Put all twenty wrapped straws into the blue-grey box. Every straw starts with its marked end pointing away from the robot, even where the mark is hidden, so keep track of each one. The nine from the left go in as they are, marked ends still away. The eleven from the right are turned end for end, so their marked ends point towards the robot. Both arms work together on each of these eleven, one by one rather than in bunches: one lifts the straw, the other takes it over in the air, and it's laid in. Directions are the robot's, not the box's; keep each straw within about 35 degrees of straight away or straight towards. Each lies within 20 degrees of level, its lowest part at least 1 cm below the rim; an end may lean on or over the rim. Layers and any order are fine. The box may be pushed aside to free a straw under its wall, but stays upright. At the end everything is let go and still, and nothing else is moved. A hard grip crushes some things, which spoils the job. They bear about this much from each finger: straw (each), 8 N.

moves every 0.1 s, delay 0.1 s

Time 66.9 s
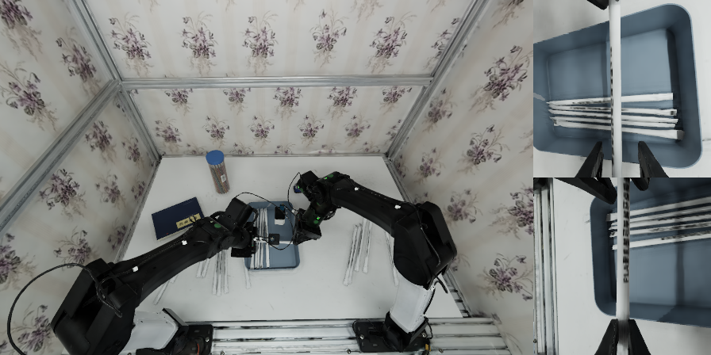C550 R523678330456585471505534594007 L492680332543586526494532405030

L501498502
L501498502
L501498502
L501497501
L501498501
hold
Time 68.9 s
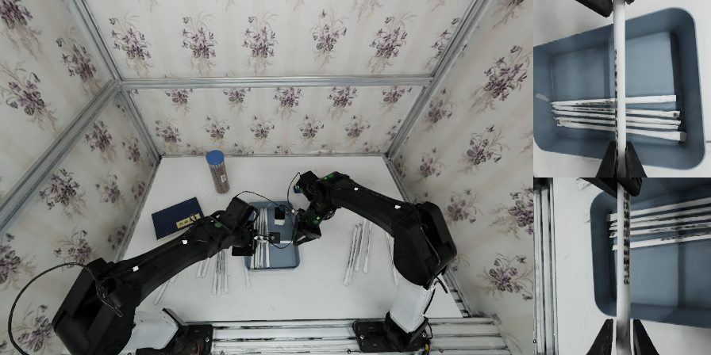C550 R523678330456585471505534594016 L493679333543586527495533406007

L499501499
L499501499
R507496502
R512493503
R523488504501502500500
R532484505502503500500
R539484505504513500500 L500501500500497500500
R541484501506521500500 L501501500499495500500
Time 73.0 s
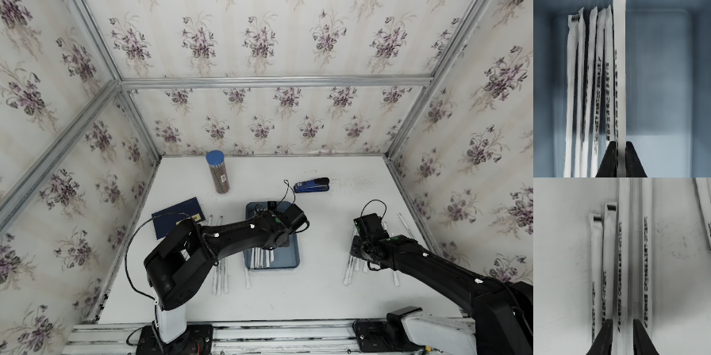C550 R584696330518591538591499459016 L504693340496591541600504502007

R499511501 L501514505501501497500
R499507502 L502506505501501497500
R499506502 L500504504
R499506500 L498504501
R500506499 L497505500
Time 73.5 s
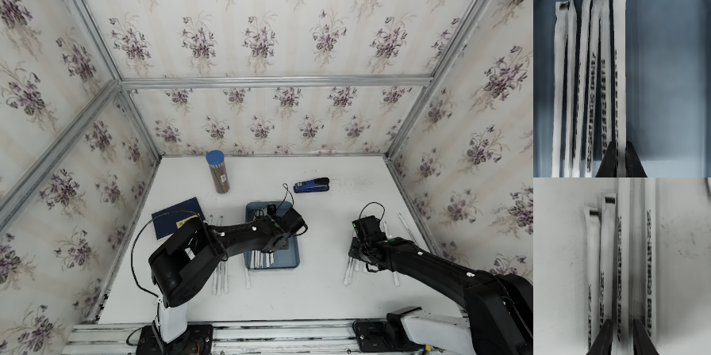C550 R584699330518591538591499459016 L505697341497591542600502502007

R500505499 L497505500
R500504499 L497505500
R500504499 L497504500
R500504498 L498503500
R499503499
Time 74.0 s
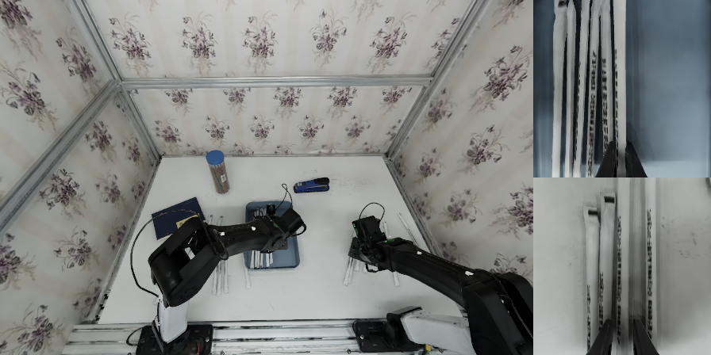C550 R584700330518591538591499459016 L504698341498591542600502502007

R499502499
R499502499
R499502499
R499502498
R499502498
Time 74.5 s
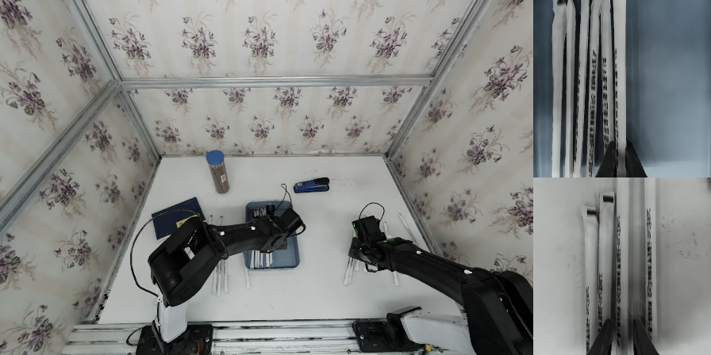C550 R584700330518591538591499459016 L504698341498591541600501501007

R499502498
R499502498
R499501498
R500501498
R500501498
R500501499 L500500499500500501510
R500500500 L500500499500500501510
R500500500499500500491 L500500500500500500506
R500500500499500500491
hold
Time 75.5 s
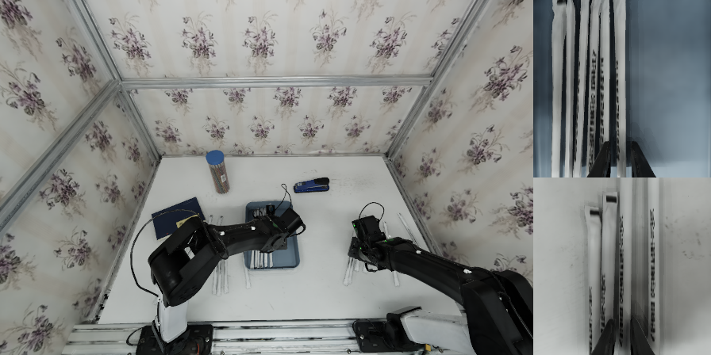C550 R584700330517591538591500459009 L504698341498591541600502501017

R501500498
R502500498
R501500498
R501488498 L499487499500502501500
R500476499 L498474498500505501500
R494455500501495500500 L495451496501517504500
R487437504504489502500 L495428496502528504500
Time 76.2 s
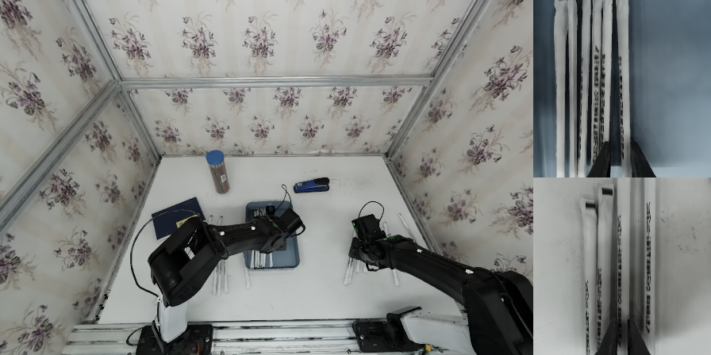C550 R584698329518592534591497459007 L503697340496592539600505498017

R472435506506476505500 L493421495505542504500
R459445502504464506500 L489429492505551506500
R447469496501452508500 L485457486506558510514
R440483496500445509500 L482482481506561513514
R434489499501440511500 L484496480507563513507
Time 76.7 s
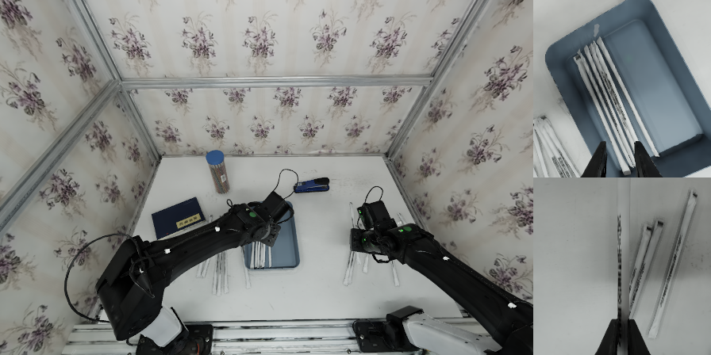C550 R575680330502592539599504485007 L499674339510590543590510457023

R429487502502437513500 L490494484510565508500
R426485505502436515500 L495487489513565503500
R425483505502436516500 L498484490515566500500
R425483502500435516500 L502483491515558497500
R426483498499435515500 L505485491514551496500
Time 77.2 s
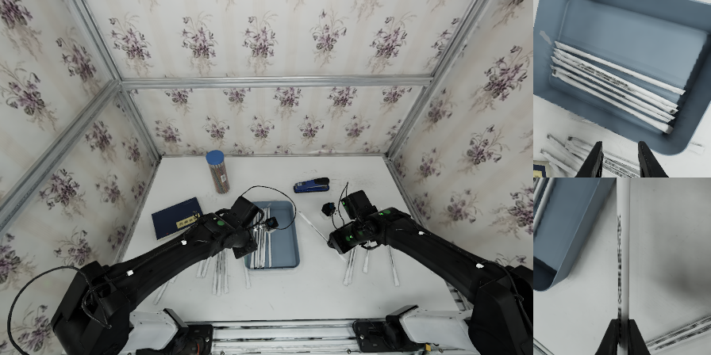C550 R553682330468593519584518551007 L487677333525591533537523410030

R431484494497438514500 L509486493511537495500
R437485491496441512500 L511487496508525495500
R452486488496452510500 L512487498506516494500
R465487485496462508500 L510487499505509494500
R481487484497475507500 L511491501504506494500
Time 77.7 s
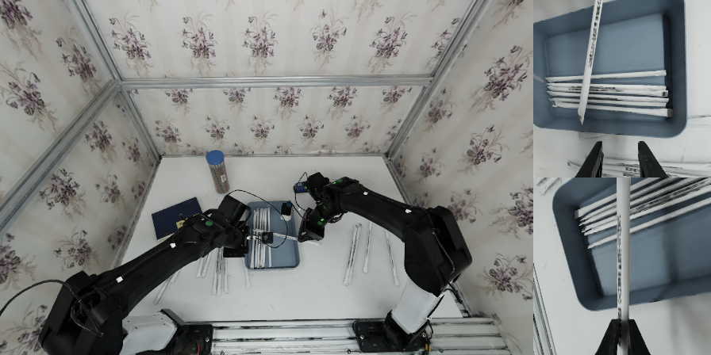C550 R528681334456589483527530591007 L486676331538589526497529404030

R488487487498485506500 L514495503504504494500
R492489490499491505500 L517502504503502495500
R492490493499494504500 L519508506502501496500
R491490496500496504500 L518510505501501497500
R490490496500497505500 L515509506
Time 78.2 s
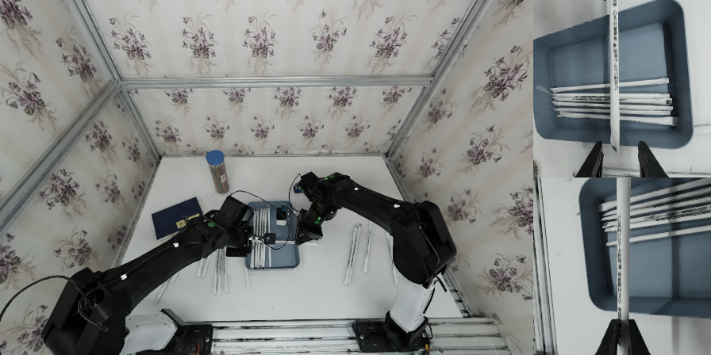C550 R525680331459587472509534594007 L490677332542587526493532405030

R490490496500497505500 L510503505501499497500
R492491497501498504500 L508500504501499497500
R494493499501499503500 L506499502
R497496500 L505499501
R499496501 L504500500
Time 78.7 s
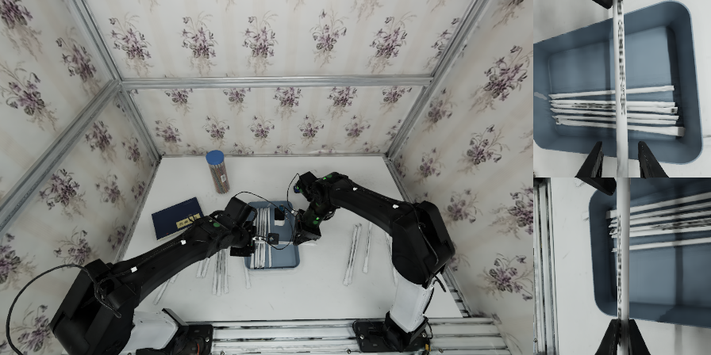C550 R523678330457585470505535594007 L492679333543586527493533406030

R500497501 L504500500
R500497501 L504500500
R500497501 L503500500
R500497501
R500497501
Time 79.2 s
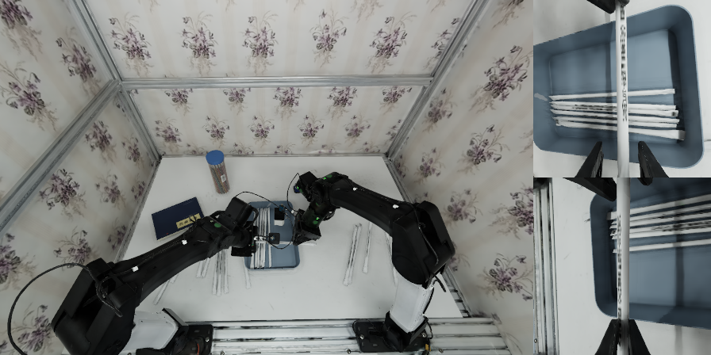C550 R523678330457585470505535593007 L493679333543586527494533406030

R500498501
hold
hold
hold
hold
L500500500500500500478
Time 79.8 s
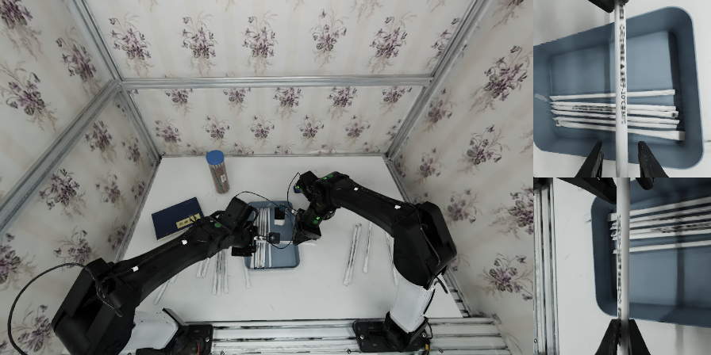C550 R523677330456585471505534594007 L493679333544586527494533406030

L500500500500500500478
L500500500500500500490
hold
hold
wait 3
R501501500500500500510
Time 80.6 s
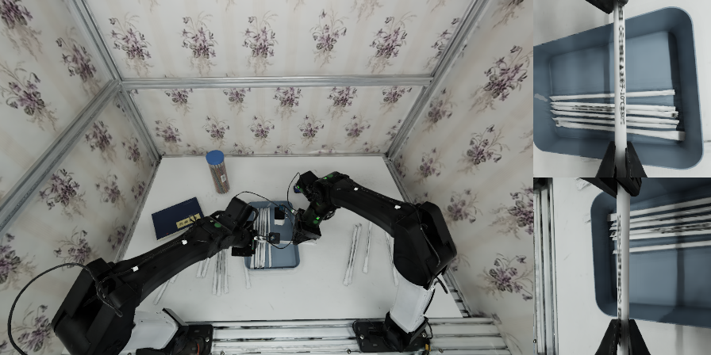C550 R523677330456585471505534594007 L493679333544586527494532406007

R501501500500500500510
R501501500500500500506
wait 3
R507497500
R513494501
R523489502500501499500
